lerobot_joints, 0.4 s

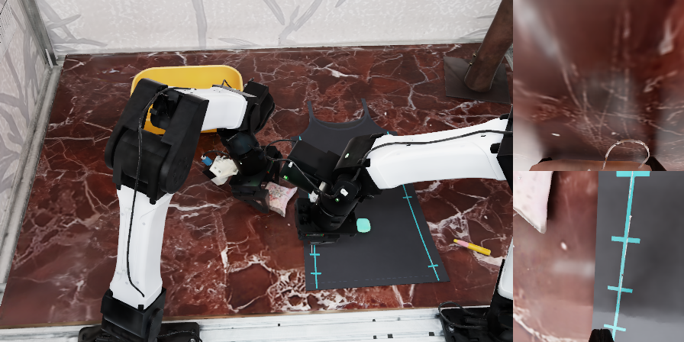R joints 60 102 64 -42 -2 59, 172 0 39, 7 18 -98, 3 -98 -18, 1. L joints -29 115 74 -47 22 -96, 290 72 14, -15 -35 -92, 92 -40 0, 60. Camera -315 130 883, 61 -3 -79, -5 -100 0
{"right_j1.pos": 60.2, "right_j2.pos": 101.5, "right_j3.pos": 63.8, "right_j4.pos": -41.5, "right_j5.pos": -1.5, "right_j6.pos": 58.6, "right_grip.pos": 1, "left_j1.pos": -28.6, "left_j2.pos": 114.7, "left_j3.pos": 74.2, "left_j4.pos": -46.6, "left_j5.pos": 22.3, "left_j6.pos": -96.4, "left_grip.pos": 64}

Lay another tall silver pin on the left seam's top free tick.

{"right_j1.pos": 59.7, "right_j2.pos": 102.8, "right_j3.pos": 61.5, "right_j4.pos": -39.9, "right_j5.pos": -2.2, "right_j6.pos": 58.3, "right_grip.pos": 0, "left_j1.pos": -28.6, "left_j2.pos": 114.7, "left_j3.pos": 74.2, "left_j4.pos": -46.6, "left_j5.pos": 22.3, "left_j6.pos": -96.4, "left_grip.pos": 45}
